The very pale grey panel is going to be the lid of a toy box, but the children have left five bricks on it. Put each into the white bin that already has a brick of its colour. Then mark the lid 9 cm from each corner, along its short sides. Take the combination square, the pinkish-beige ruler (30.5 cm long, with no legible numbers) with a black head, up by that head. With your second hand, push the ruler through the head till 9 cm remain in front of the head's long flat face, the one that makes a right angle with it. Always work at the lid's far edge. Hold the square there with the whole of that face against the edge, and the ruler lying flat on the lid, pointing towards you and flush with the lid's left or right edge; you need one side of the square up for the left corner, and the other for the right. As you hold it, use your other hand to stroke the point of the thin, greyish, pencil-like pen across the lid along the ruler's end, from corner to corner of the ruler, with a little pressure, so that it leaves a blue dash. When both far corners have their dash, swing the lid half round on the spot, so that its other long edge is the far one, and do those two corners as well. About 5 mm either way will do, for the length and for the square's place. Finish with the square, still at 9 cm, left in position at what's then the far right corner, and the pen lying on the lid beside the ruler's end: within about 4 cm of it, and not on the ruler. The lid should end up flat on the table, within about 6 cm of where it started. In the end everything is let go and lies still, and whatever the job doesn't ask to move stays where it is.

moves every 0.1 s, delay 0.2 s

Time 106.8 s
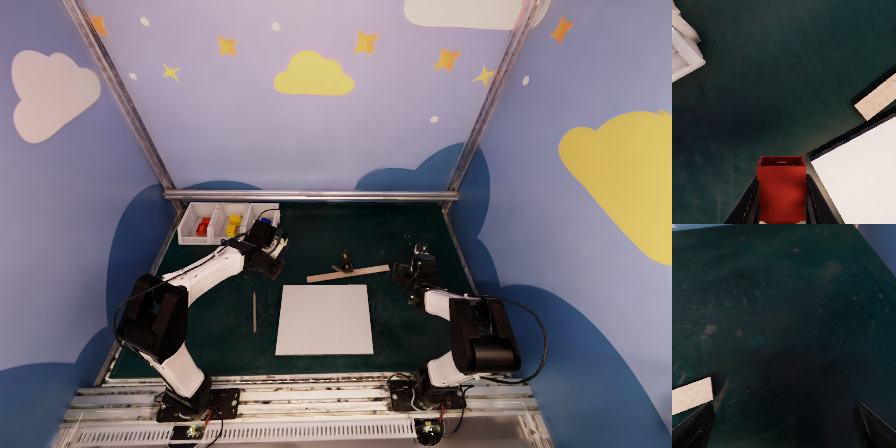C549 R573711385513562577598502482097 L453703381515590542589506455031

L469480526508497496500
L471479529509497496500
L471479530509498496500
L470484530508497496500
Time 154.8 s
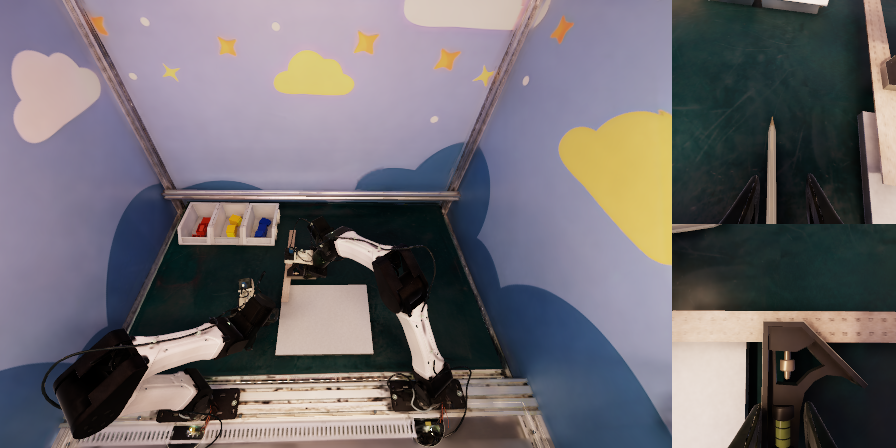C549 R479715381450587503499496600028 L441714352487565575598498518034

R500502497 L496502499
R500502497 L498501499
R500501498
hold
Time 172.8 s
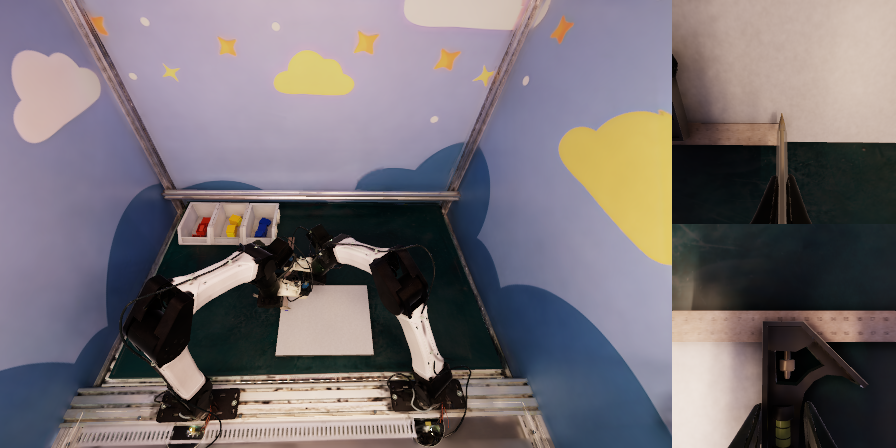C549 R478720377450586500499499600028 L461710350510600502502502400007

L488513492496501505493
L487513490495501505493
L486513489495501505493
L488511491496501504493
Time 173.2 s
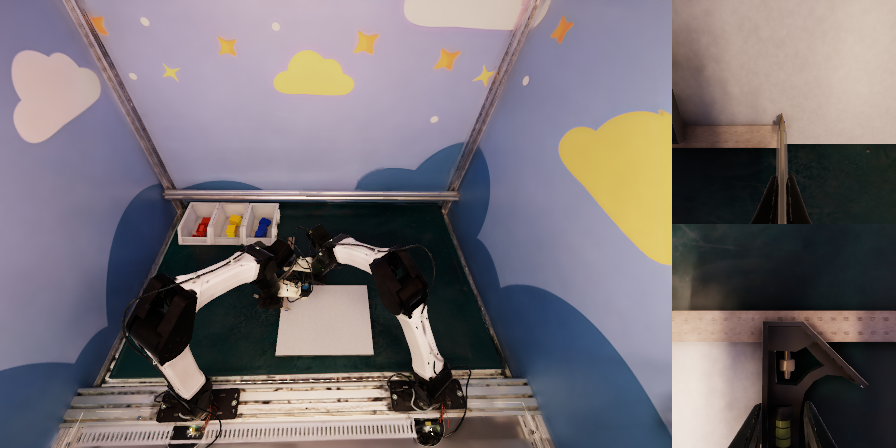C549 R478720377450586500499499600028 L461711350508600501501501400007

L488511491496501504493
L484511491496501504493
L480510492496501504493
L477510492496500504493
L474510491496500504493
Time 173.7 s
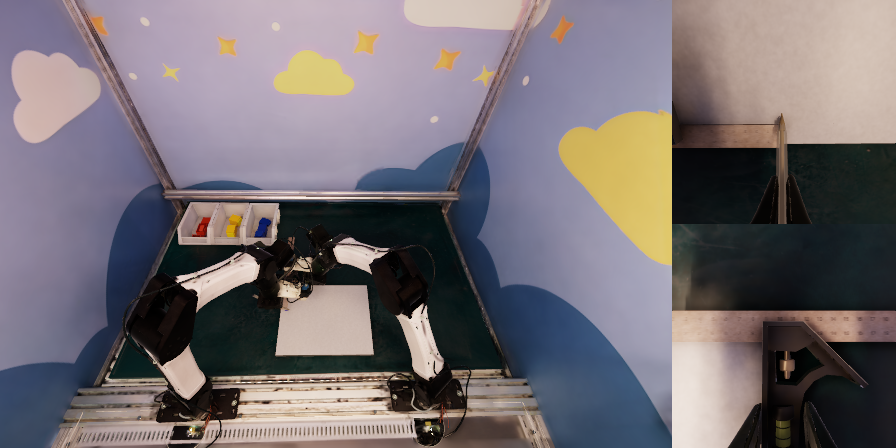C549 R478720377450586500499499600028 L460712350509600500501500400007

L471509491497500505493
L468508491497500506493
L467508490497501507493
L467508490498501507493
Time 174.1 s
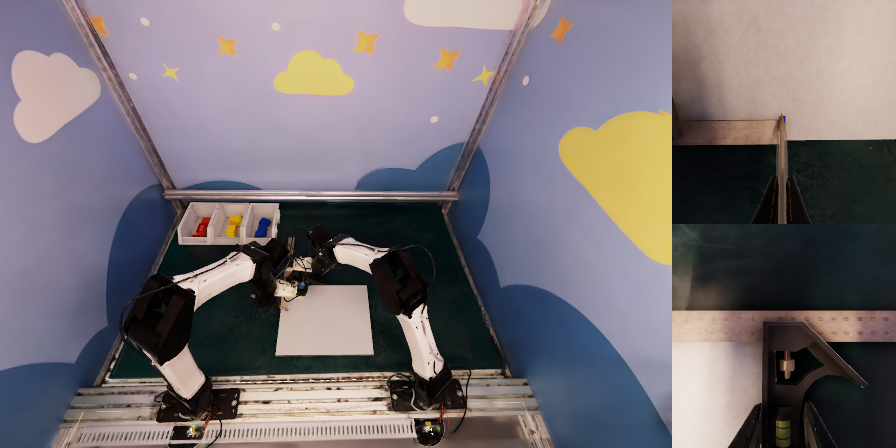C549 R478720377450586500499499600028 L458712350512599499501499400007

L467506490498500507493
L467506490498500507493
L469502490498500507493
L474497490499501506493
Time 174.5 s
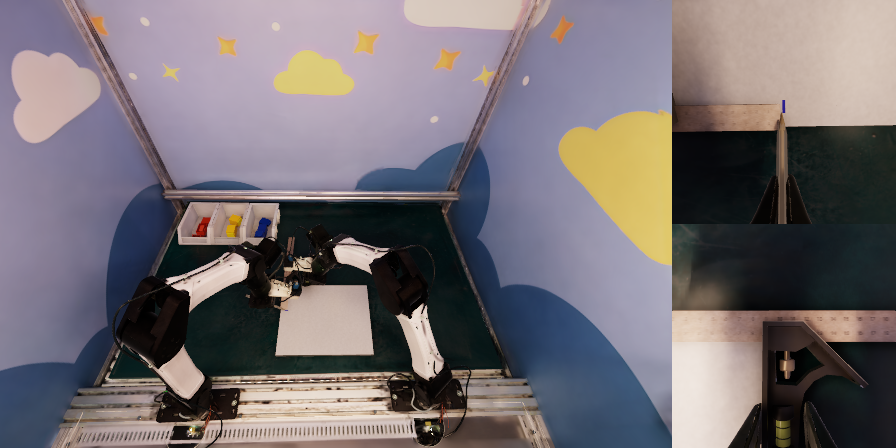C549 R478720377450586500499499600028 L455712350512599500501499400007

L476493490500501505493
L480490490500501503493
L485486490
L488485490501501499493
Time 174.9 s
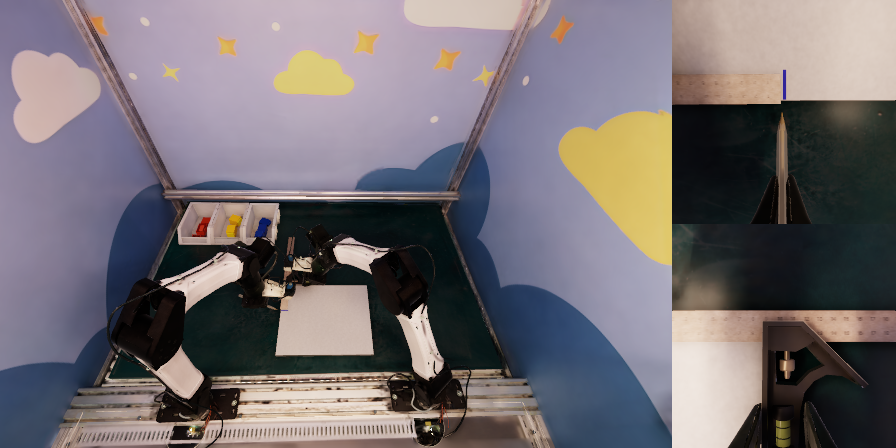C549 R478720377450586500499499600028 L449711350509600500502500400007

L490489491
L493492492
L494496492
L495498492
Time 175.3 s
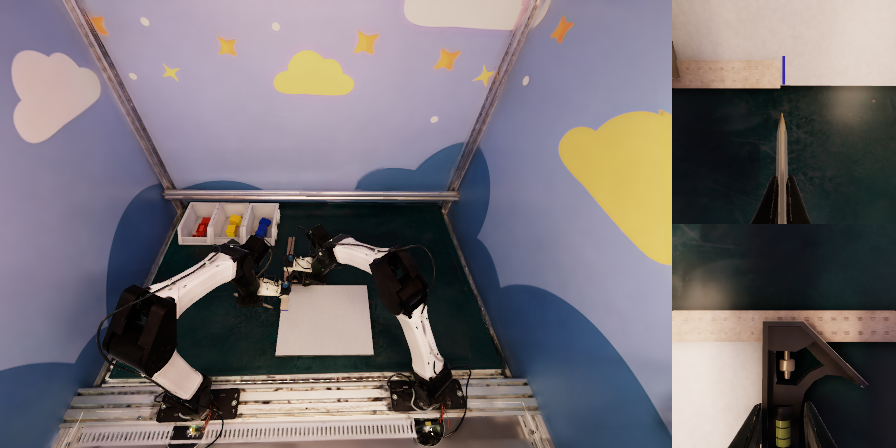C549 R478720377450586500499499600028 L447708350509600503502502400007

L495498492
L495498493
L495498493
L497499494
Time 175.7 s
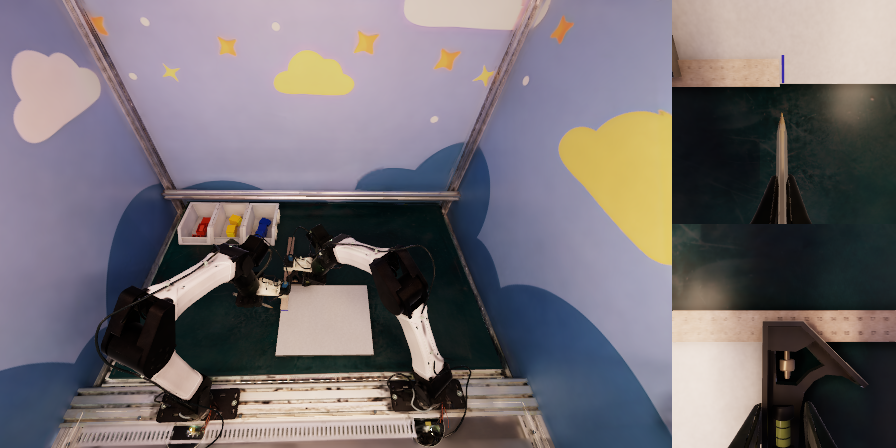C549 R478720377450586500499499600028 L447707350509600502501502400007

L499500496
L500501498
hold
hold
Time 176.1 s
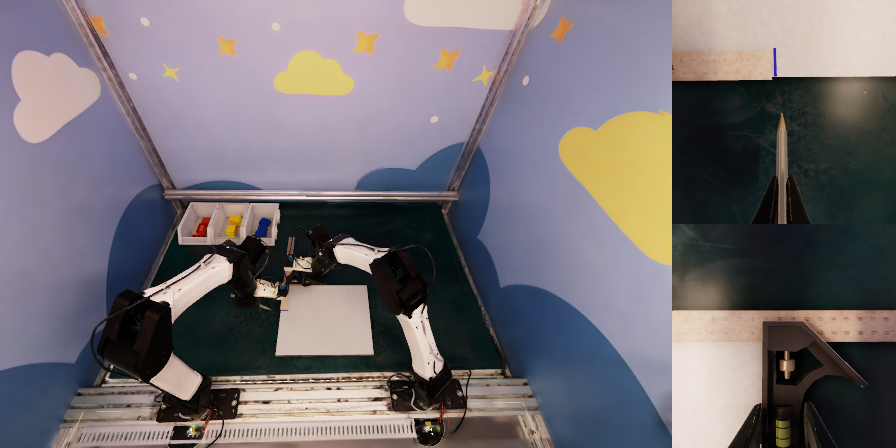C549 R478720377450586500499499600028 L445707348509600502501501400007

hold
L501486500
L501473500
L503460501501498499493
L506452504503497498493
R501491507 L514466500504490496493
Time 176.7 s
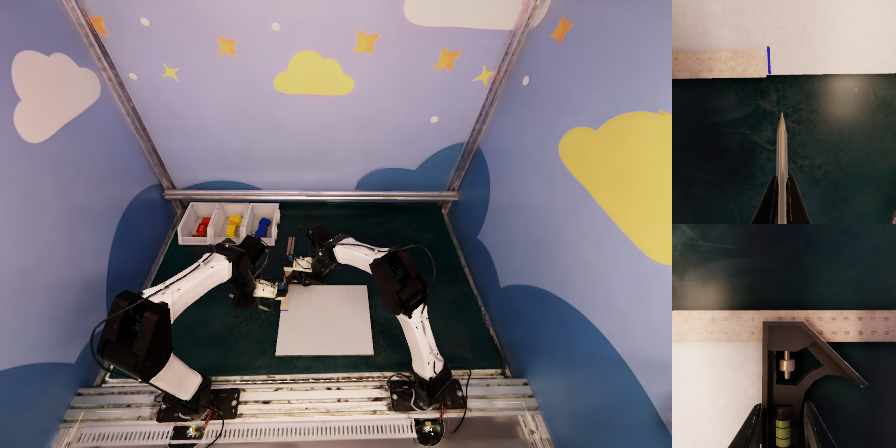C549 R478720377450586500499499600028 L445702348509600501501501400007

R502483513501500501490 L522482496505484494493
R500472516 L528497495506478492493
R496462519502499504490 L532505497507476490493
R490452518500502512490 L534507504509473489493
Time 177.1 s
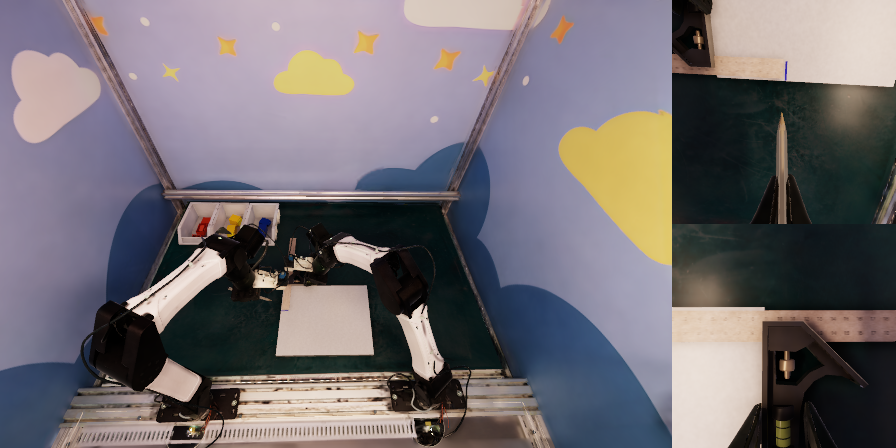C549 R481719376455589499499501600028 L450694346512599507510505401007

R485445515499505519490 L535506509511472488493
R484443510496509525490 L537504512513472488493
R482438506494512530490 L535503514515471488493
R480430504494513534490 L535501516515470488493
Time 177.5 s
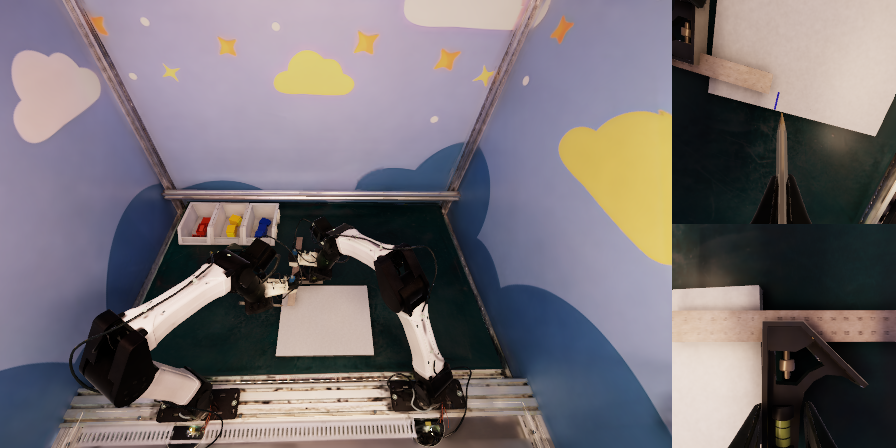C549 R485716377458590495503507600028 L457698343517598513529508405007

R478426504494514537490 L534500517516469487493
R473432510499510534490 L526497519514476490493
R472431511499509535490 L526496518514476489493
R473429511499510536490 L528496518515475489493
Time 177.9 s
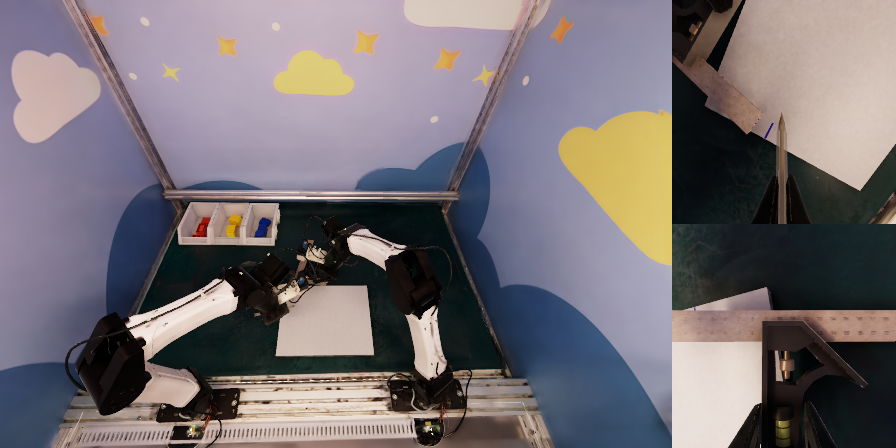C549 R489710374445583491520523595028 L468702342521594526552512415007

R476425508497511538490 L532499516516472488493
R477428511501508534490 L526497515513478490493
R474433514505503529490 L516496517510483492493
R475432513505503531490 L517498517510481492493
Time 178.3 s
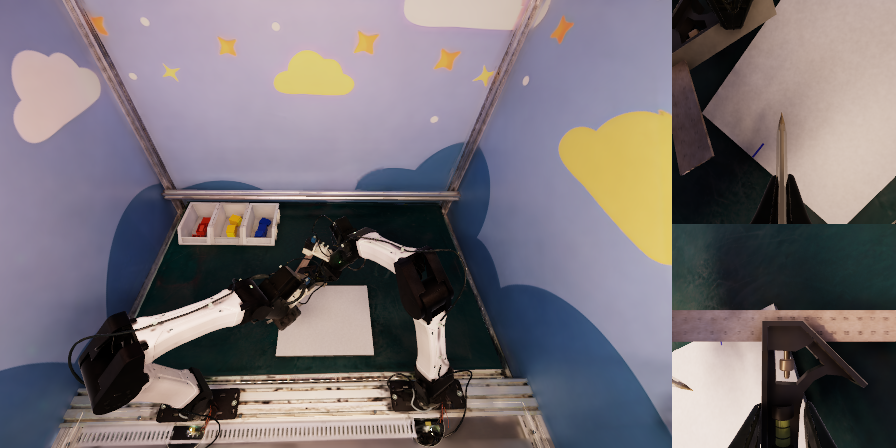C549 R490705372434575493531536588028 L475702341522590538567515427007

R478428509503506534490 L523502515512478491493
R479430508505504532490 L521503513511482493493
R479432511507501528490 L515501512509487494493
R478429512506502530490 L517498514511483492493
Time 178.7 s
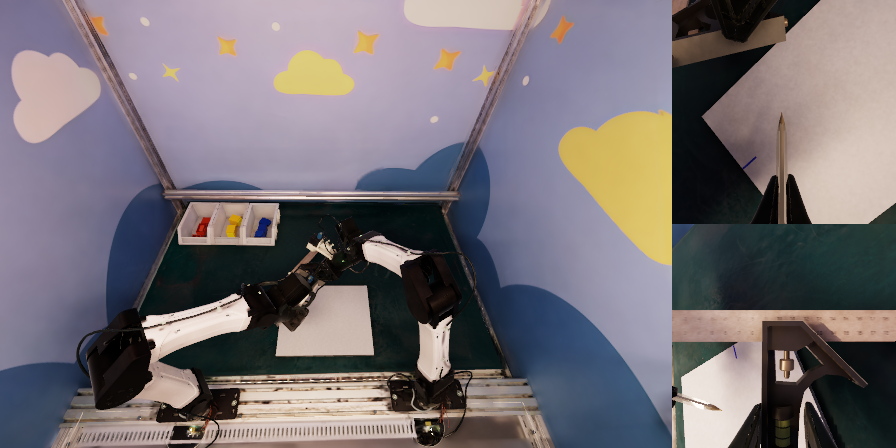C549 R490702371427568496537545582028 L480704342520587545577515437007

R481425509504505534490 L524500513513478491493
R483427508507503532490 L521501512511481492493
R482430509509500528490 L516497512509486493493
R482427510508501529490 L519492515512483491493
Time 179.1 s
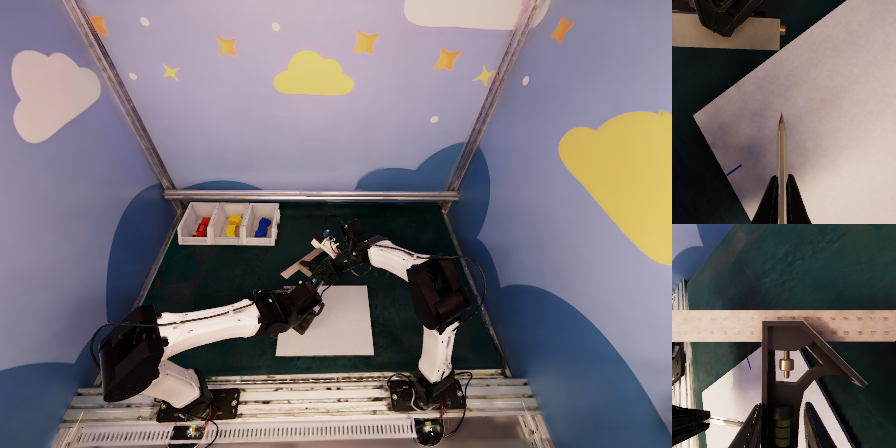C549 R490698371420560500540554574028 L484707341517584551584515447007

R484423507506504533490 L526493515514479489493
R486425506508502531490 L525494514513482491493
R485429507510498527490 L521491513511487491493
R486426508509500528490 L522489514513483490493
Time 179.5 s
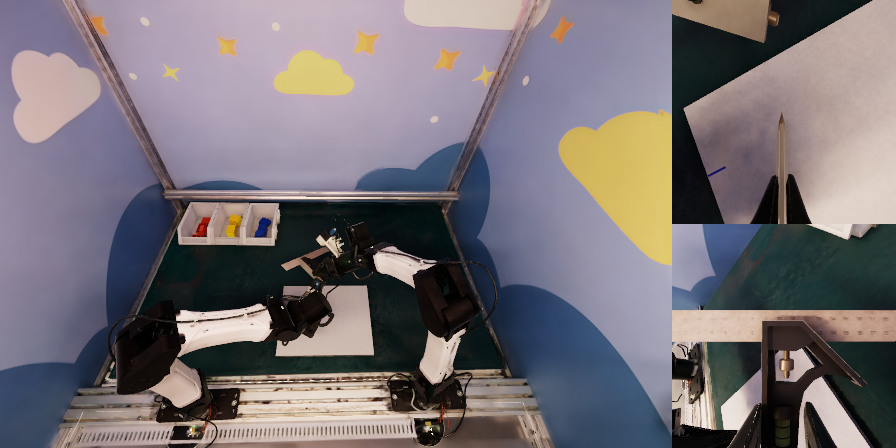C549 R490695370416554504542561567028 L486708342513582556589515458007

R488422505508503531490 L528491514515479488493
R489425503510501529490 L526493513513481490493
R489429504512498526490 L518493510511487492493
R490426505511500527490 L518492511512484491493
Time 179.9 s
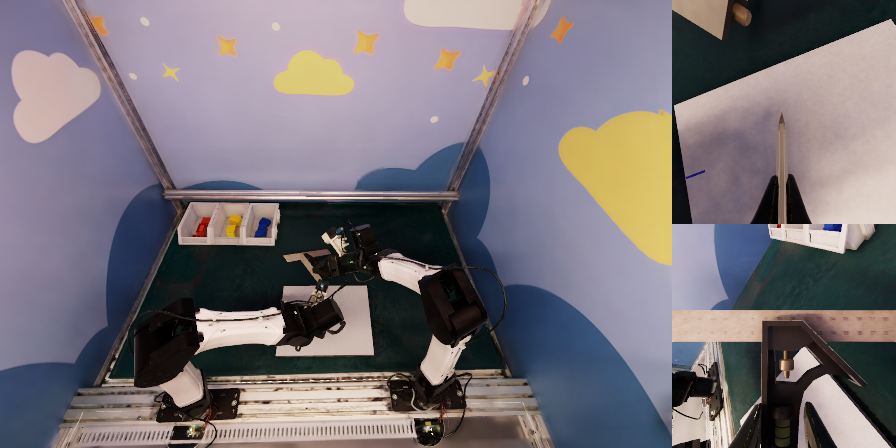C549 R490691370412546509542569558028 L492709343510578562595512470007

R492421502509503530490 L525494511514479490493
R493423501511501528490 L523495510513482491493
R492428502514499524490 L514495507510487494493
R493425503513501525490 L511496507511484494493
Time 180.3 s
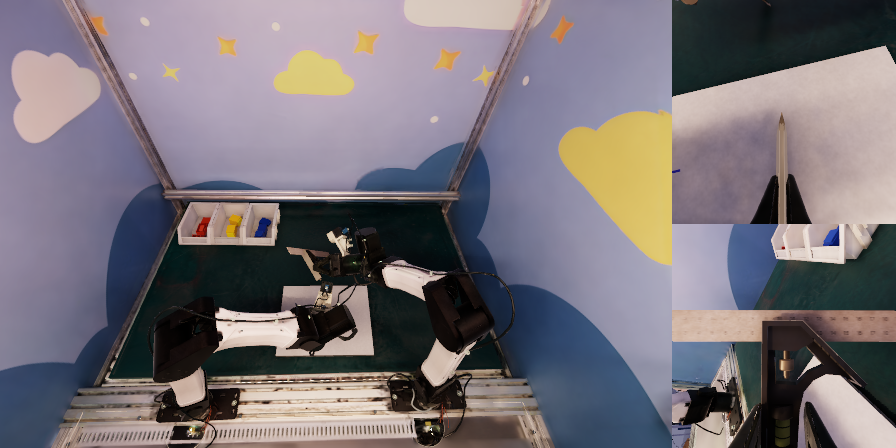C549 R490686369408536515539579547028 L499711343506573568599506484007

R495420500511504528490 L512500509511485495493
R495423500513503526490 L511501508510488496493
R494427502516501522490 L503501505509493498493
R496424503515504524490 L503501505508494498493
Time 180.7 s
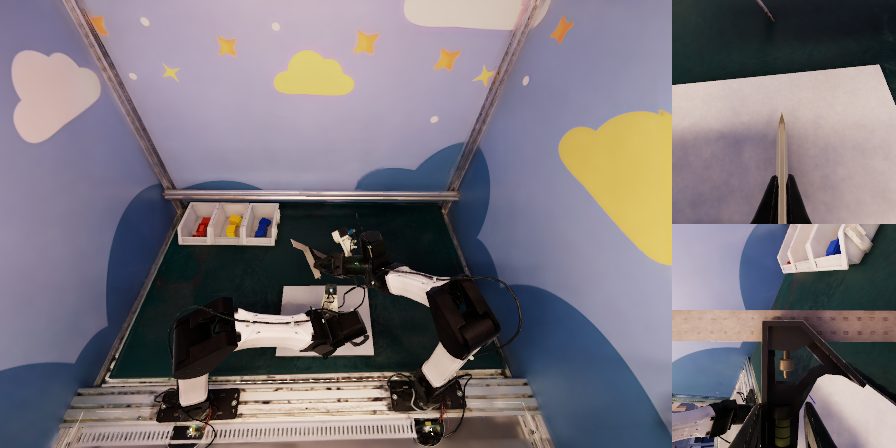C549 R491683368406529520534586537028 L501712344502570571600503494007

R496426502517502522490 L503500506508495499493
R497420499515505525490 L505506505508495499493
R495423500517503523490 L505505505508496499493
R495426499520501521490 L505502505508497499493
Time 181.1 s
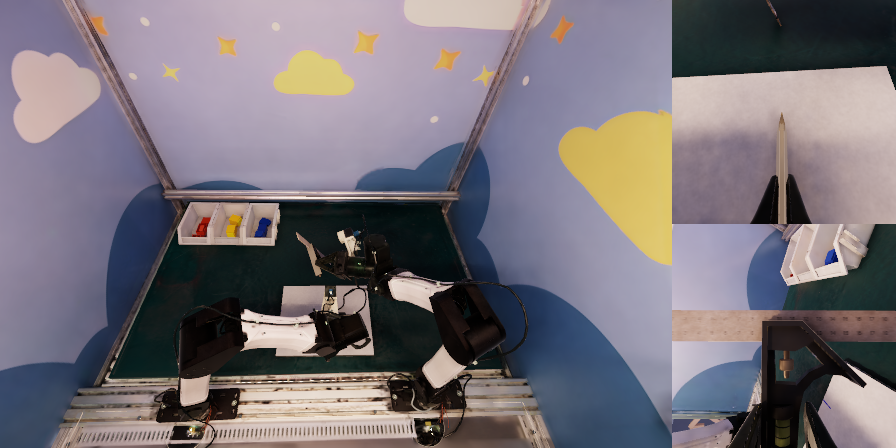C549 R492681369406525525532590530028 L501713344501570572600502497007

R497420498518504524490 L506504505508496498493
R497422499520503522490 L505504505508496499493
R496424498521501521490 L504504505507497500493
R495426500524499519490 L503501505507497500493
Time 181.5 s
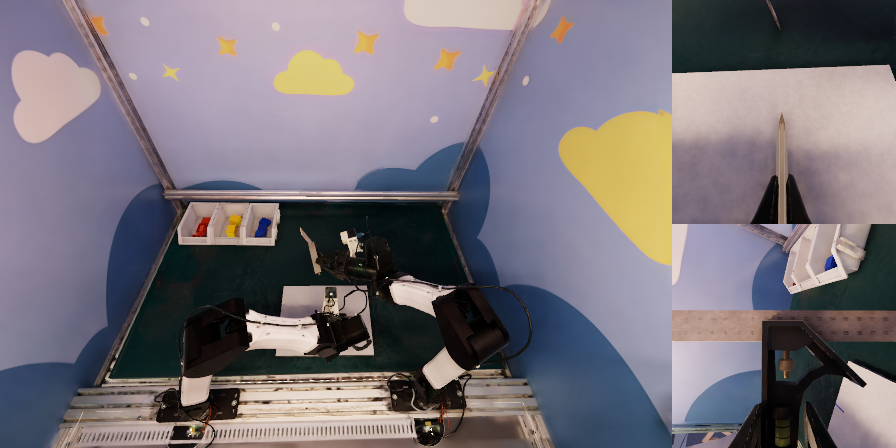C549 R492679368407521531529593522028 L502715344500569572600501499007

R495428500525498517490 L504498505507497499493
R495428499526498517490 L503497505507497499493
R497422497523501521490 L503500505507498500493
R497424497523501520490 L503500504506498500493
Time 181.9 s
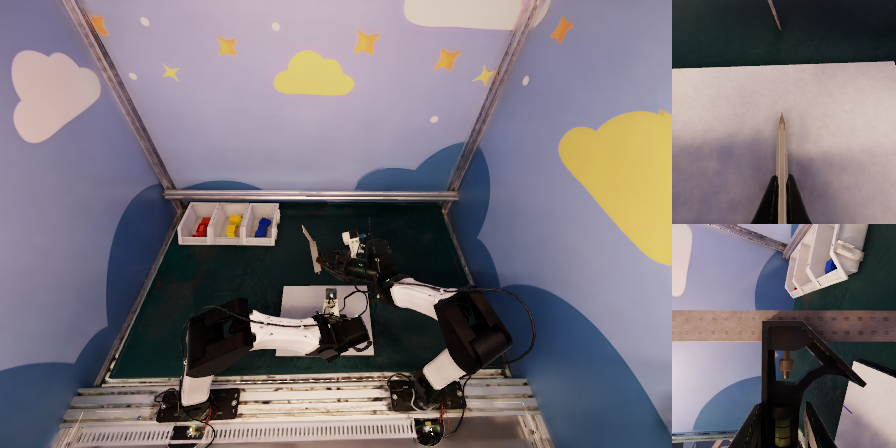C549 R492677368408520533527595518028 L502716344500569573600501500007

R500425497520504521490 L503501504505499500493
R502432498517506521490 L502501503504499499493
R503441499516506519490 L501501503504499499493
R503443499515506518490 L500502502503499500493
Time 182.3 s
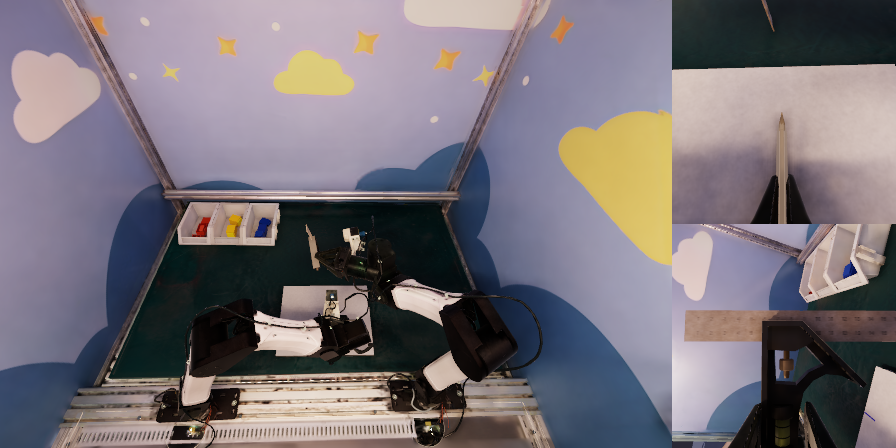C549 R491669367407512536519596519028 L503717344499567575600501500007

R504443499515506518490 L498504502503499501493
R504441499515506519490 L498506501502499502493
R505440498515507519490 L497506501502499502493
R505440498515507519490 L497506501502499502493
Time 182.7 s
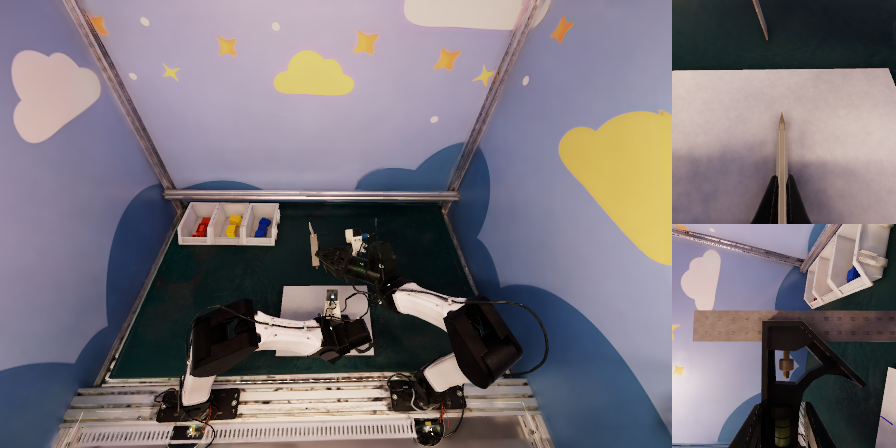C549 R492667367409509541515598513028 L503717345500566575600499500007

R505440498516506518490 L498504501
R505443499518504517490 L498503501
R504445500519503516490 L497503501
R504447499520502515490 L498502501
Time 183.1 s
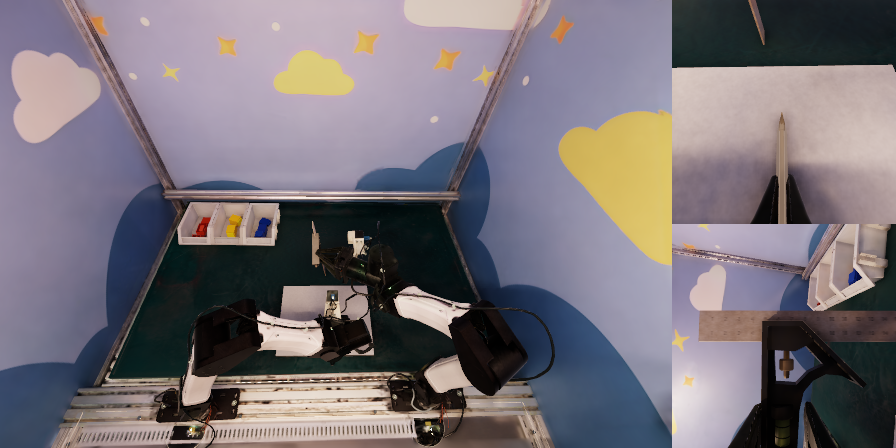C549 R492665366411507545512599509028 L503718345500566575600500500007

R503447499520502514490 L497502501
R503448498520501514490 L497502501
R503448498520501513490 L498501501
R503448498520501513490 L499500500
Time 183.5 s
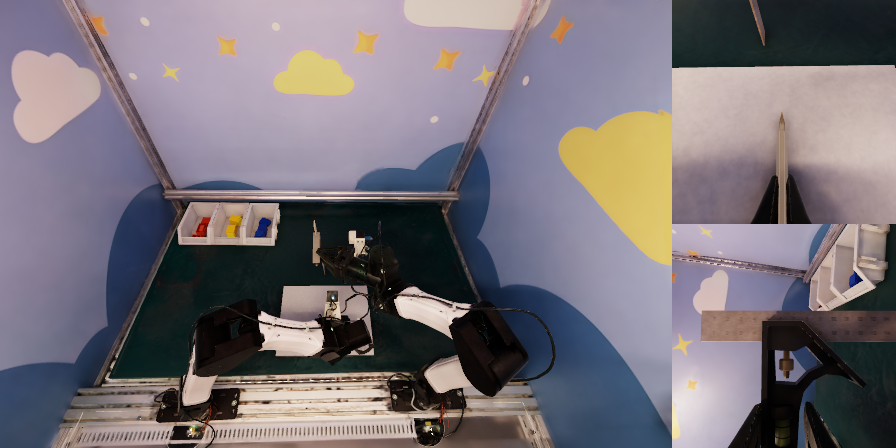C549 R492665367412506546511599508028 L503719345499565576600501501007

R503451498520501512490
R502454498518501511490
R502459498517500510490
R501465498515500509490
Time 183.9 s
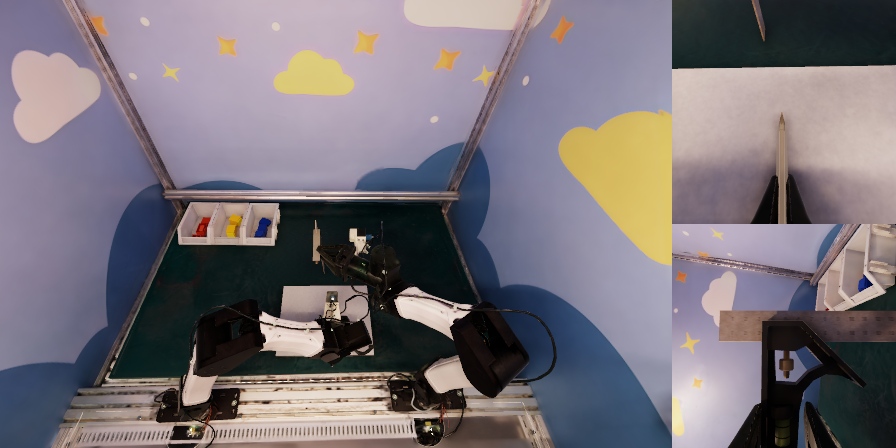C549 R493662367412502547508599512028 L503719345498565576600501501007

R501469498513500508490
R501475498511500506490
R501480499508500505490
R500484499506500504490
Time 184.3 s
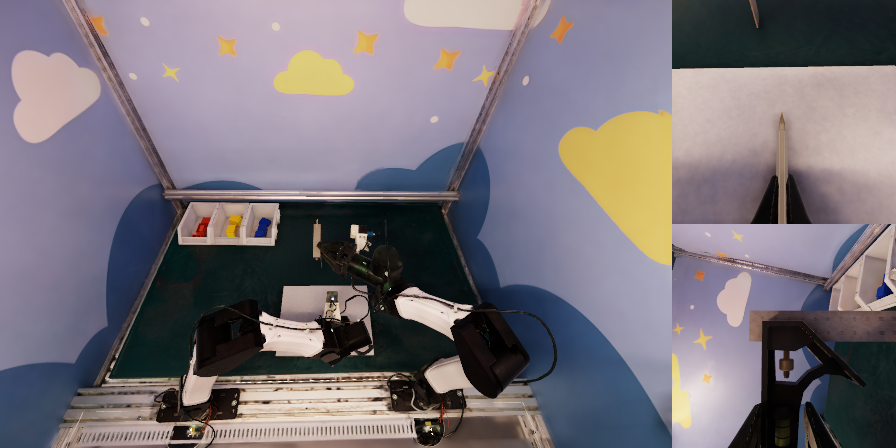C549 R493656367412493547503598520028 L503719345498565576600501501007

R500488499505500503490
R500492500503500501490
R500496500
hold
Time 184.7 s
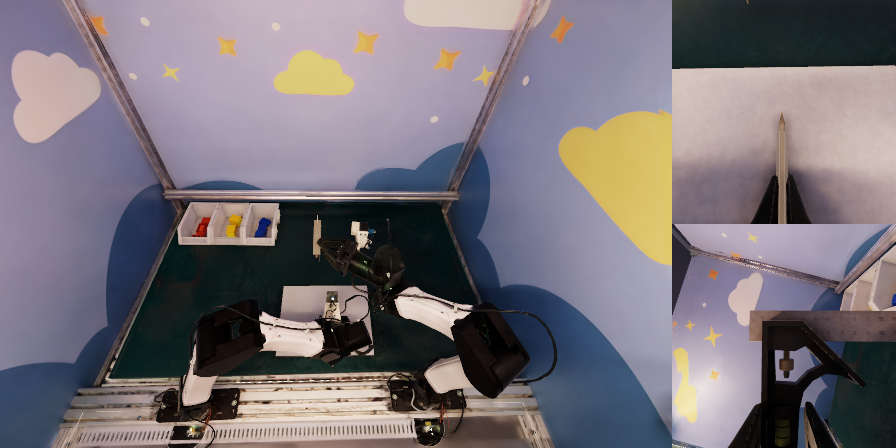C549 R493653366412489547500597524028 L503719345498565576600501501007

hold
hold
hold
L500501500500500500529
L500501500500500500529
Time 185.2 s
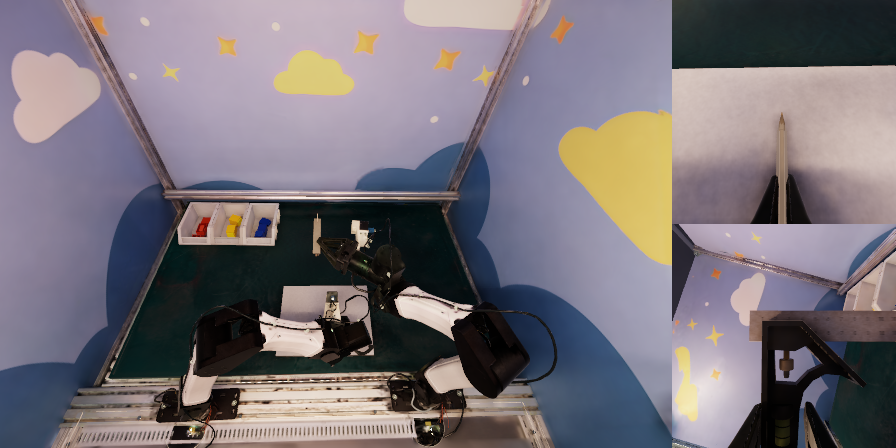C549 R493652366412488546500597525028 L503719345498565576600501501007

L500500500500500500522
hold
hold
hold
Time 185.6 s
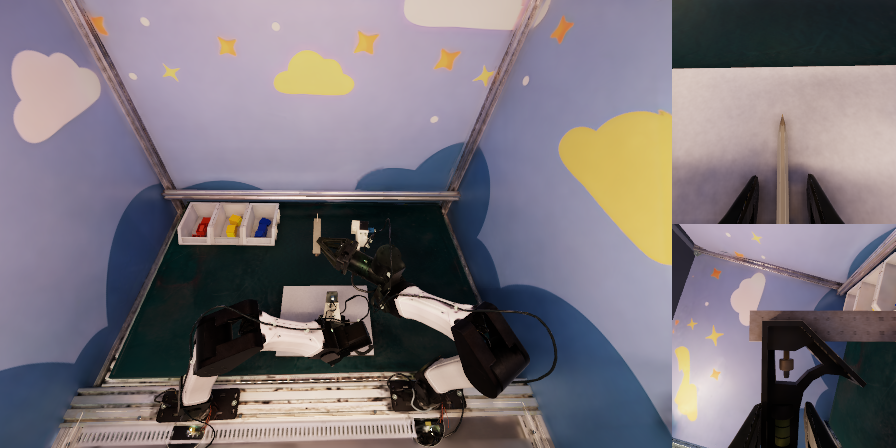C549 R493652366412488546500597525028 L503719345498565576600501501035

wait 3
L499488500
L499476500
L486471500
L476465500
L468464500501500496500
L462470500
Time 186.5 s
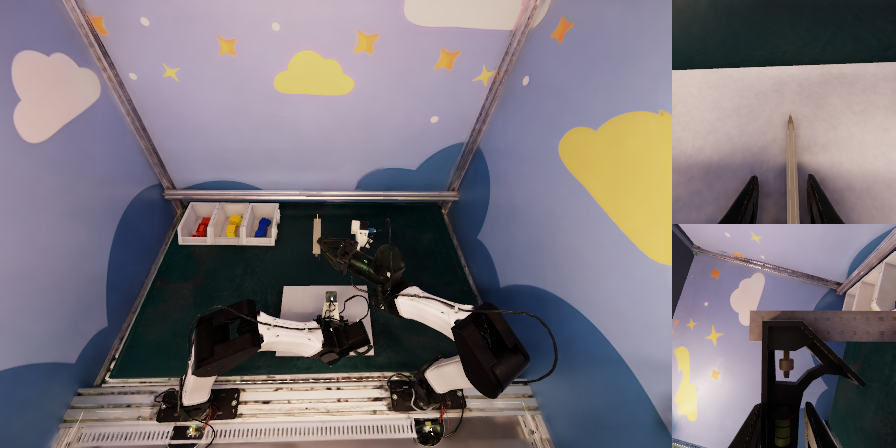C549 R493652366412488546500597525028 L500717344497565576600503501035

L461474504500502496500
L463475505499504493500
L470470508499506486516
L478465509499509480516
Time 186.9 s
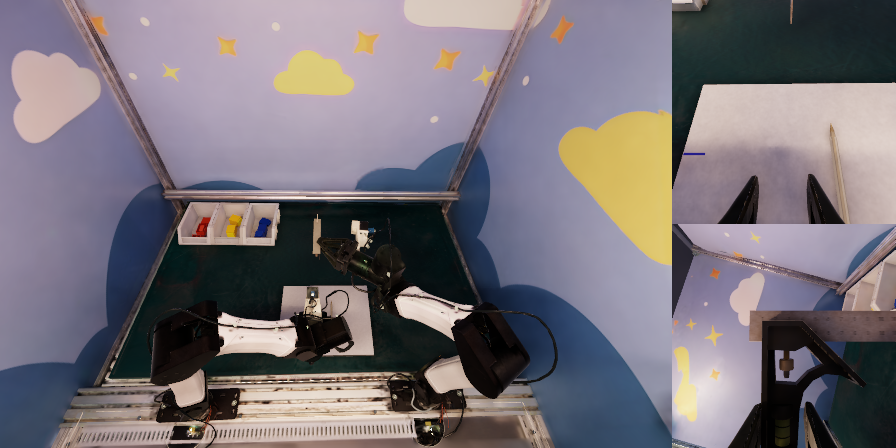C549 R493652366412488547500597525028 L487709344497564577600501502035

L485464511499511476509
L489464511499513474500
L494463511499515473500
L496463510500517472500
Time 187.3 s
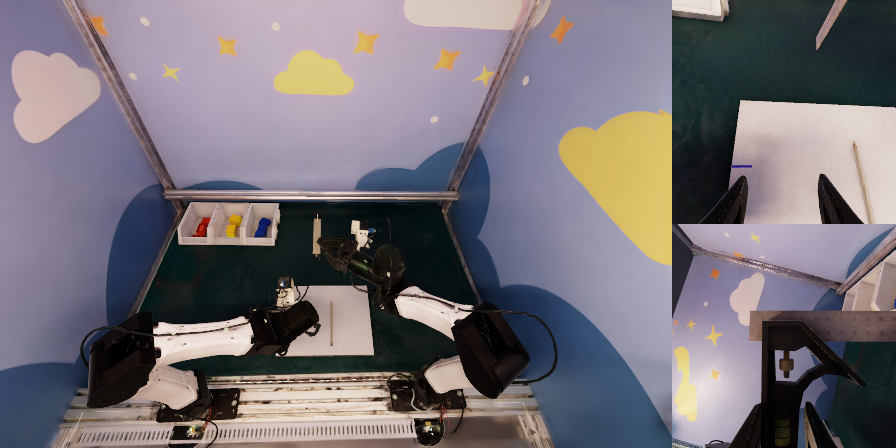C549 R493652366412488547500597525028 L472699347511564576598482500051

L499461509501518471500
L502460508501519471500
L507458506502520470500
L510456505503520470500
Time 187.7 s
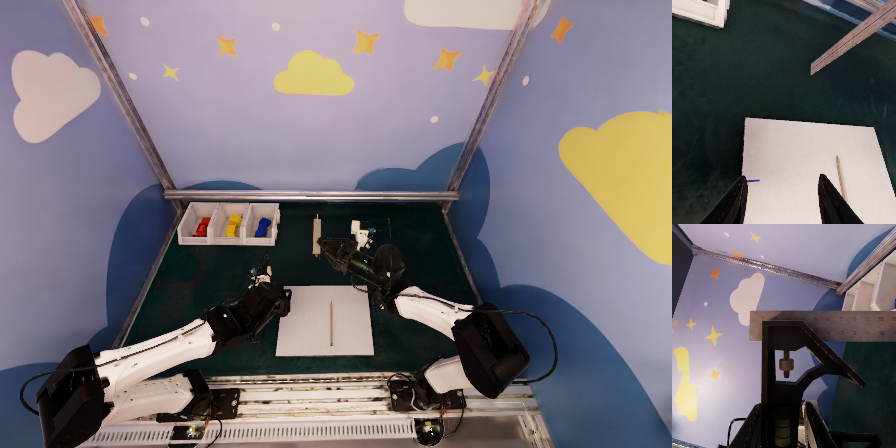C549 R493652366412488547500597525028 L464692352530560574591458496051

L513454504504521470500
L515451504506521469500
L519448504507520468500
L521444503508520468500
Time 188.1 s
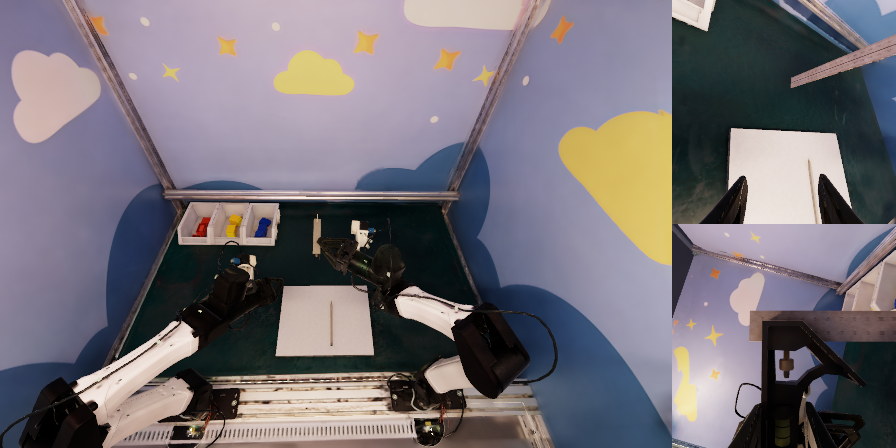C549 R493652366412488547500597525028 L460685356549552569577437492051

L523442502509519467500
L523442503509518468500
L525441503509518468500
L524441503509517468500
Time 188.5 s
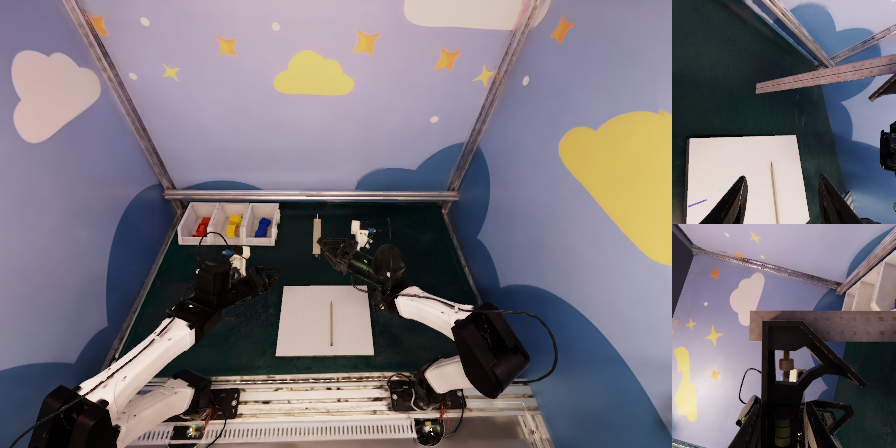C549 R493652366412488547500597525028 L463676359567536565557419487051

L523439503510517468500
L521437502511516468500
L525437500511515469500
L529438499512514471500
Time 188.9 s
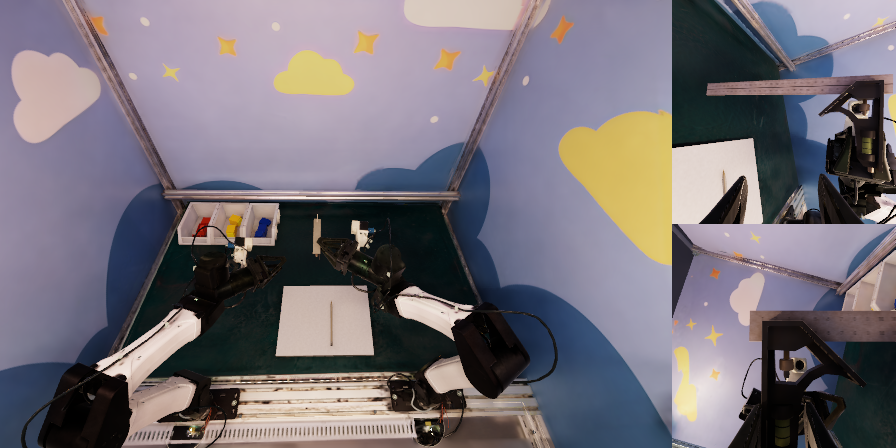C549 R493652366412488547500597525028 L468668363580517558531406485051

L528446495512512478500
L525451491513510484500
L518453491515507489500
L514455494515505491500
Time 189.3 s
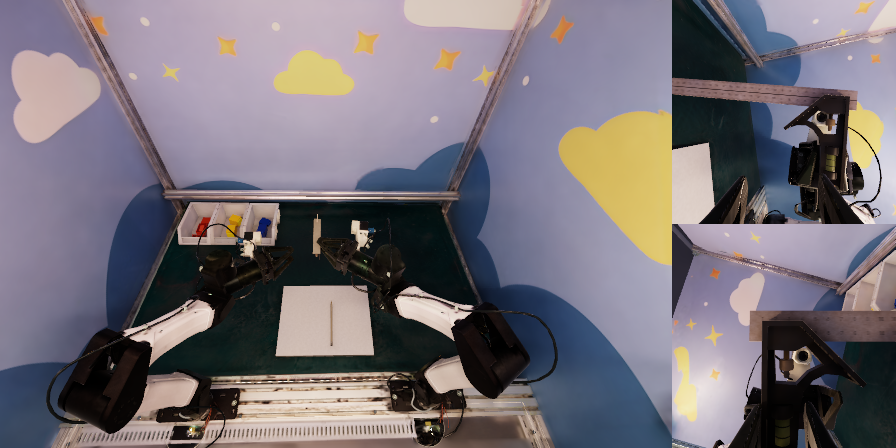C549 R493652366412488547500597525028 L476664365585502552510402486051

L511461496514503493500
L511465497513503494500
L511466496512503495500
L510466497512503495500
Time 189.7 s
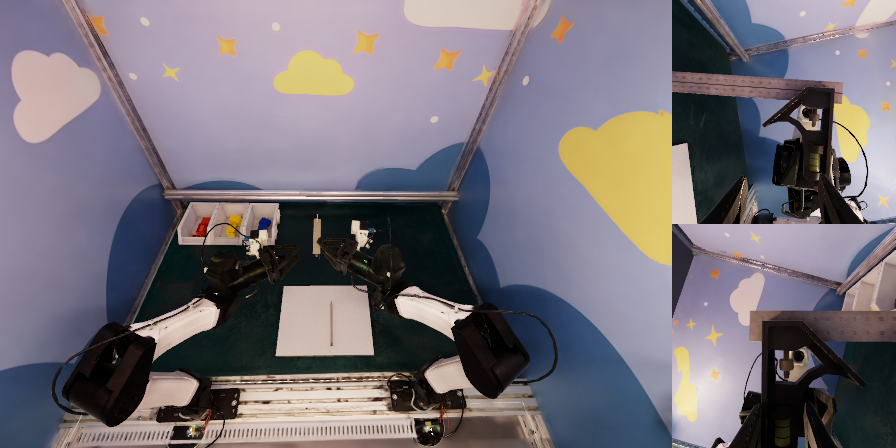C549 R493652366412488547500597525028 L479661365586497551506402483051

L507467496512503495500
L504469496512503495500
L503470496512503496500
L503469495512503496500
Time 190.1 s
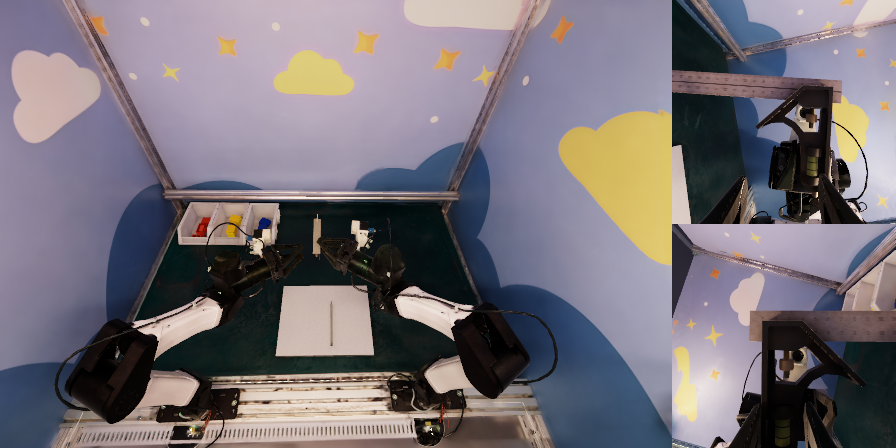C549 R493652366412488547500597525028 L481660365586496551506402483051

L503470495512503496500
L503472495511503496500
L502479495509503497500
L501488495506502499500
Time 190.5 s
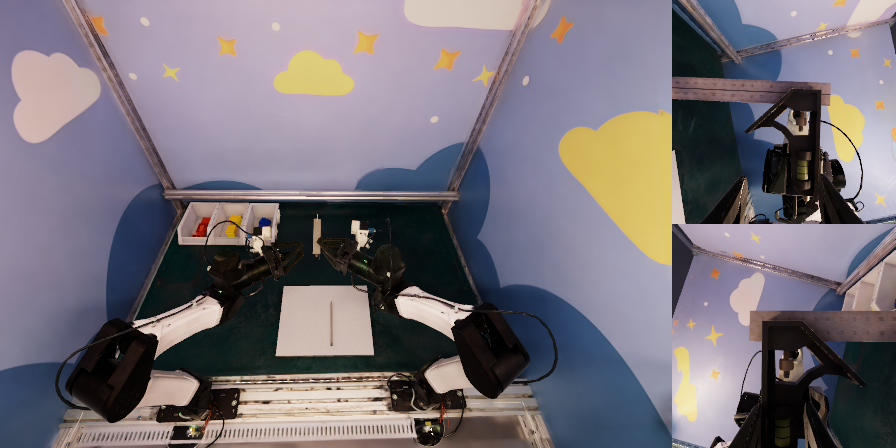C549 R493652366412488546500597525028 L482655365586491550503403478051

L501494496503502500500
L500498498
L500498498
hold
